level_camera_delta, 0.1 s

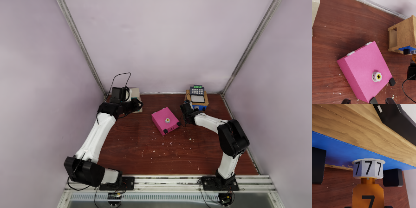R 295 765 556, 55 52 65, 73 -68 -8, 29. L -114 584 480, 46 65 61, 83 -55 -4, 35. Camera 873, -1 77 64, 100 2 0

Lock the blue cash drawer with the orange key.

R496498498505499525471 L500500500500500500501
